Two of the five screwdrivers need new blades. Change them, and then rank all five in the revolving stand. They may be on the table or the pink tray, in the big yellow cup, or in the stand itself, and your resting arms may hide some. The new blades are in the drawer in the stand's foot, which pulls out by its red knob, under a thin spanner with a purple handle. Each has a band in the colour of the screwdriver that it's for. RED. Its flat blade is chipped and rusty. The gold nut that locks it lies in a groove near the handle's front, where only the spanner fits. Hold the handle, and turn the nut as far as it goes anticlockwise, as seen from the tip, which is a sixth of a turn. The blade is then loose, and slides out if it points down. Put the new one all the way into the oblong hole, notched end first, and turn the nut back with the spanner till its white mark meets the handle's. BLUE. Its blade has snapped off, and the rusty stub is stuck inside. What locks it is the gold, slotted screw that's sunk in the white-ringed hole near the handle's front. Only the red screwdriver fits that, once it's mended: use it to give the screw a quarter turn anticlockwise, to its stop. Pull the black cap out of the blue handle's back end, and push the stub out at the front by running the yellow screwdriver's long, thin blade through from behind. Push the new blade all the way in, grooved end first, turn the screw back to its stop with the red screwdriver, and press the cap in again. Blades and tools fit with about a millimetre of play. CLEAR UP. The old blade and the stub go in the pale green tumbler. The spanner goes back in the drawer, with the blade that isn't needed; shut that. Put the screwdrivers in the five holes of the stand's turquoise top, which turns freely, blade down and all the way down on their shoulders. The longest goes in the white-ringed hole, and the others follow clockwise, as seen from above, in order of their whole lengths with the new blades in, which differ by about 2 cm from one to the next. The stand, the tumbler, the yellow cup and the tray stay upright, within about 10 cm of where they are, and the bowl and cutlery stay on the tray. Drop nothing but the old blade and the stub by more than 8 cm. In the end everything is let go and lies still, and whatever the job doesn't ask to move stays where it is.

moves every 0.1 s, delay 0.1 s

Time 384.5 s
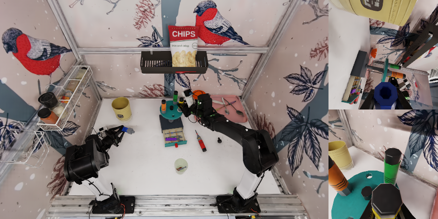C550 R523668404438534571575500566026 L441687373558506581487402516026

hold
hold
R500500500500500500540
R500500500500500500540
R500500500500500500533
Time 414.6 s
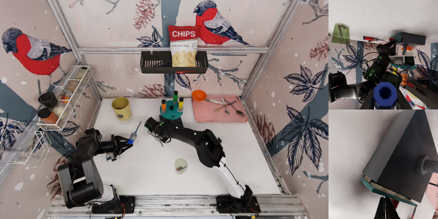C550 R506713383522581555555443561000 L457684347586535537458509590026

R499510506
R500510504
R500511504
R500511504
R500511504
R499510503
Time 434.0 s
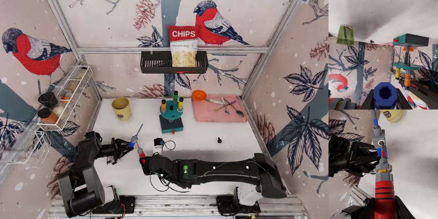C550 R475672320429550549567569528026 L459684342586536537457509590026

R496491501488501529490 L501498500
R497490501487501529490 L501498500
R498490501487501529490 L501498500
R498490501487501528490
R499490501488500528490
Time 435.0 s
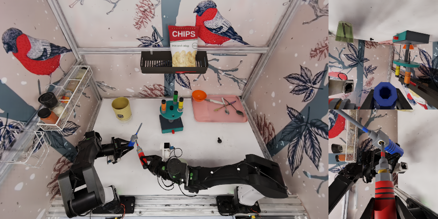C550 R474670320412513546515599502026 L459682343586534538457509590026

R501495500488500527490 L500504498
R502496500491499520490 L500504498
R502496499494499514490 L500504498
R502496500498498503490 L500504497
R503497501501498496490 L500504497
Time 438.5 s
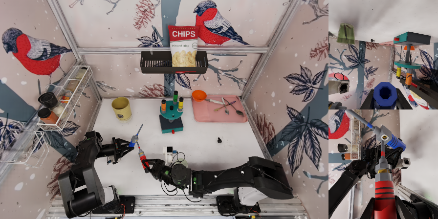C550 R477669315412513546515599502026 L459683342586535536458509590026

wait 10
L496500507507502504490
L492500514513503508490
L488500520520504512490
L486497525525505516490
L487496526528506517490
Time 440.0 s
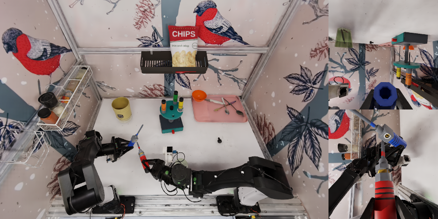C550 R477669315412513546515599502026 L458684345585537538460500591026

L488495527529507517490
L490495527529508517490
L492494527529508517490
L495492528530509517490
L497490528530510517490
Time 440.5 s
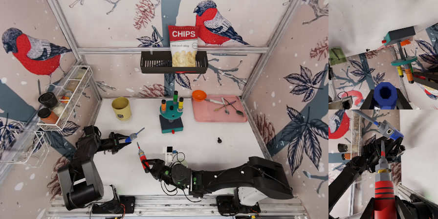C550 R477669315412513546515599502026 L453685353581539544469466589026

L500488528531511516490
L502487528531511516490
L504487528531512516490
L505486528531512516490
L506484529532512515490
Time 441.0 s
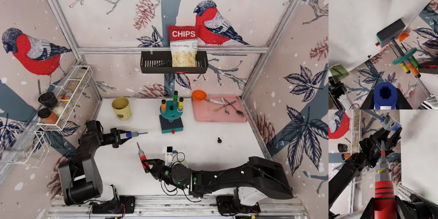C550 R477669315412513546515599502026 L455683361581539545487438578026

L507483528533511515490
L509482527533511514490
L511481527533512514490
L512479527534512514490
L514478527534512514490
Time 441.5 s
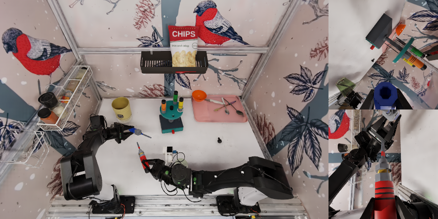C550 R477669315412513546515599502026 L458680368582536545505418557026

L515477526535512513490
L517476526535512512490
L518475525535512512490
L519474524536512511490
L520472523536512511490
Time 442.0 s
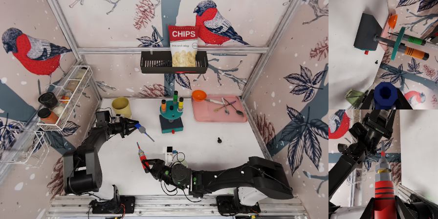C550 R477669315412513546515599502026 L465677374585532543521406528026

L521472522537511510490
L523471520537511510490
L524470519538511509490
L524469519538511509490
L525468518538511508490
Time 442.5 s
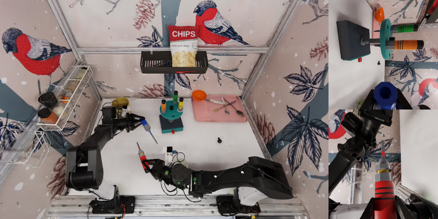C550 R477669315412513546515599502026 L473673377588527540529404499026

L526467516539511507490
L528467514539511506490
L528466512539511506490
L529465511539511505490
L530463509540511504490
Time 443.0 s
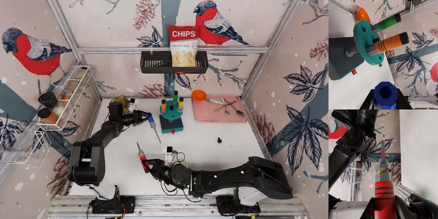C550 R477669315412513546515599502026 L483667381592520534533413462026

L530464507540511504490
L531464505540511503490
L530463504541510502490
L531463502541510501490
L531463500541510500490
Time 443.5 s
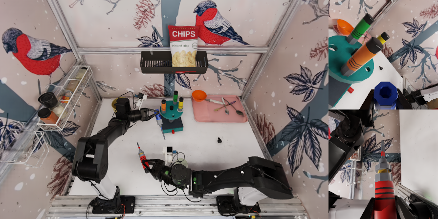C550 R477669315412513546516599502026 L494661382595513527529432432026

L531462498541510500490
L531461496541510499490
L530461494541509498490
L530461493541509497490
L530462492541508497490
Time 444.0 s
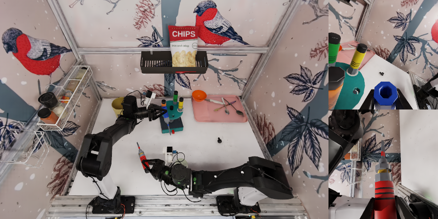C550 R477669315412513546516599502026 L505654380598505518519459411026

L530462491541508496490
L529462489541507495490
L528463489541507494490
L527463488540506494490
L526462487540506493490
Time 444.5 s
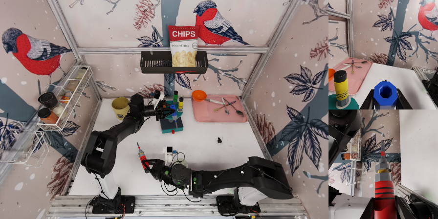C550 R477669315412513546516599502026 L516648377600498508508491401026

L525462485540505492490
L524463485540505491490
L523465484540504490490
L522465484539504489490
L521465483539503489490
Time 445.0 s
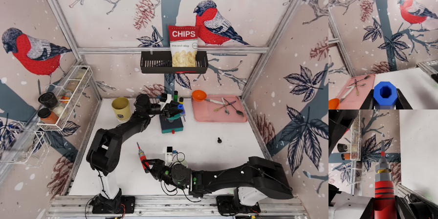C550 R477669315412513546516599502026 L525641371600491496499525403026

L520464482539502488490
L519464482539501487490
L518465482538501487490
L516466483538500486490
L514467484537500486490
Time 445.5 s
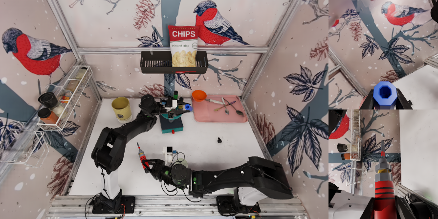C550 R477669315412513546516599502026 L531634366598485487497555416026

L513467484537499485490
L512467484536498484490
L510468484535498484490
L509468485535497483490
L507468486534496483490
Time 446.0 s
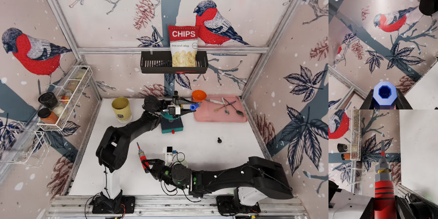C550 R477669315412513546516599502026 L536627361595479478505582443026

L507468485534496482490
L507468485533496482490
L507468485533496482490
L505475489525496485490
L502481492517497488490
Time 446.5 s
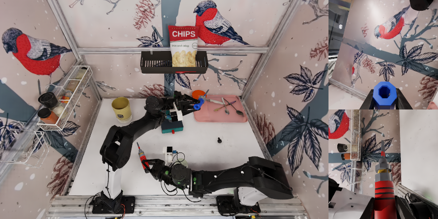C550 R477669315412513546516599502026 L539620357592474472518594472026

L501486495511497491490
L501487496508498493490
L501487497506498493490
L501487497506498494490
L501489497504498494490
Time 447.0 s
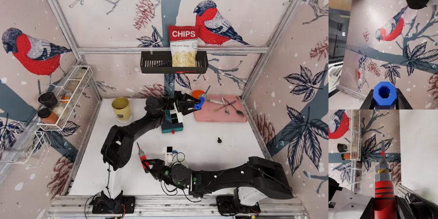C550 R477669315412513546516599502026 L539618356591473470522595480026

L501492499502498496490
L501494501500498497490
L500496503
L500497502
hold
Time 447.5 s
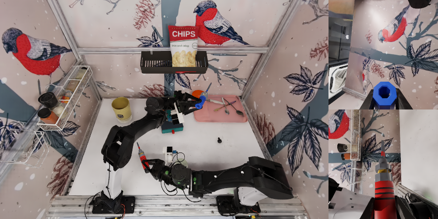C550 R477669315412513546516599502026 L539616356591470471526595482026

hold
hold
hold
R515504503498504495490
R529507506497507490490
R536508507496509489490
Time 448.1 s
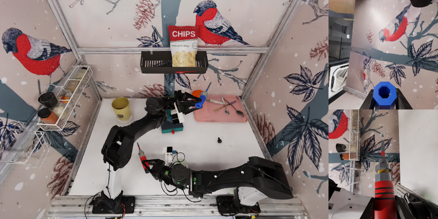C550 R479670315413517546520598501026 L539616356591470471526595482026

R544507511496512488490
R548514513496514485490
R546520514496513484490
R548523515496514482490
R550524515496515481490
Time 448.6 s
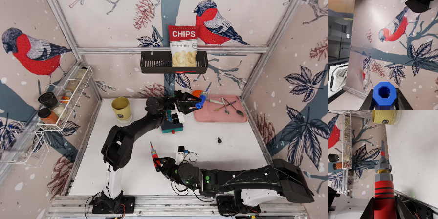C550 R493670318421530554531595493026 L539616356591470471526595482026

R546523515496514482490
R548522517496515482490
R550522519496516481490
R544517517497514484490
R545514518497514484490
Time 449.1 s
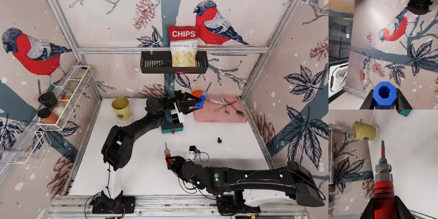C550 R508678322438548562549585482026 L539616356591470471526595482026

R546511519497515484490
R540507518498513486490
R541507519498514485490
R543509520498515483490
R538507518499513486490
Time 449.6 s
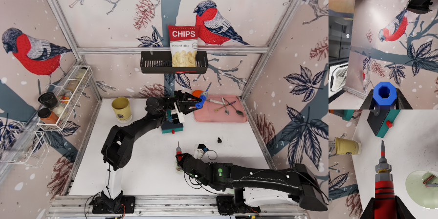C550 R520683329457561566559574470026 L539616356591470471526595482026

R540509520499514484490
R542513522498514482490
R536510520499513484490
R537511521499513483490
R539512522498513482490
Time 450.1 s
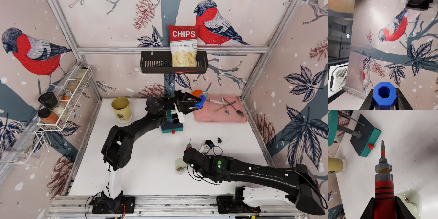C550 R532688336477570568566562457026 L539616356591470471526595482026

R534509520499512484490
R536509522499512482490
R537510523498512480490
R532507520499510483490
R534509523499511481490
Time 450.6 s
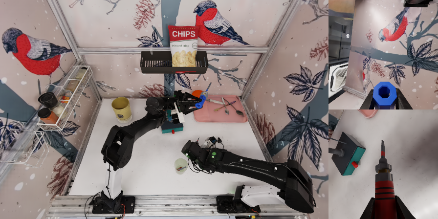C550 R542694345501576565567548443026 L539616356591470471526595482026

R535510524499511480490
R530507522499509482490
R533508524499510480490
R533508525498511479490
R529506523499510481490
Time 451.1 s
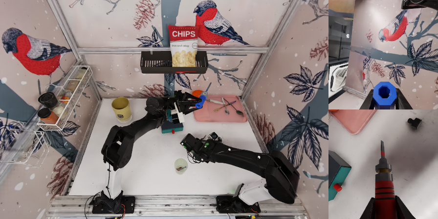C550 R550700354521577560566534433026 L539616356591470471526595482026

R531508524498510480490
R533508525497511479490
R529505523498509480490
R530507525497510479490
R530507525497510478490
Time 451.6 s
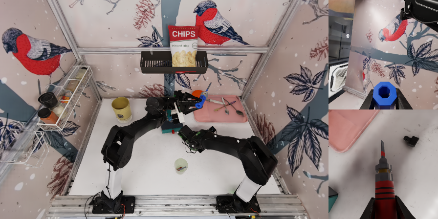C550 R557706365541575552560521423026 L539616356591470471526595482026

R527505523497509479490
R529507522497510479490
R529507518496509479490
R527506518496509480490
R525503511497507482490
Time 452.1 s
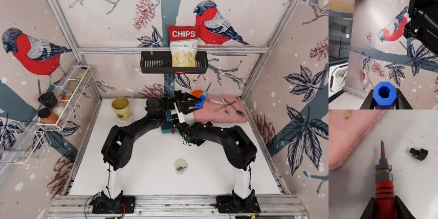C550 R561713377557570544553509416026 L539616356591470471526595482026

R521503502498505485490
R517503496498502488490
R515504495498502489490
R514505496499501490490
R514505497499501490490
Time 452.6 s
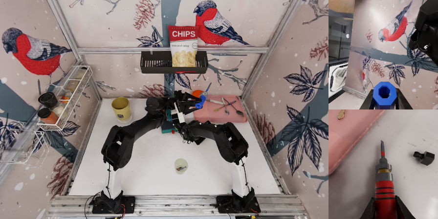C550 R563717379562567540551504414026 L539616356591470471526595481026

R513504497500501491490
R514504496499501491490
R514505495499501491490
R515505495499501491490
R515503494499501491490
